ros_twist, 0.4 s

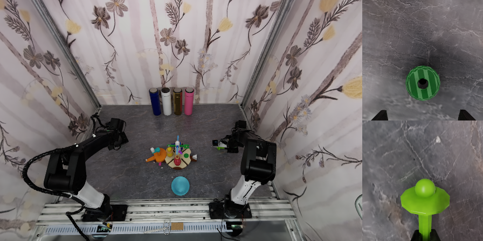R 341 -352 31, 27 15 -95, 96 -5 27, 9. L 367 314 70, 43 26 -87, 52 -86 0, 66. Camera -141 -59 877, 64 -1 -77, -2 -100 0

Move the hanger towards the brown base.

right_twist: {linear: {x: 0.000, y: -0.001, z: 0.002}, angular: {x: 0.00, y: 0.00, z: 0.00}}
right_gripper: {position: 0.000}
left_twist: {linear: {x: 0.000, y: 0.000, z: 0.000}, angular: {x: 0.00, y: 0.00, z: 0.00}}
left_gripper: {position: 0.066}
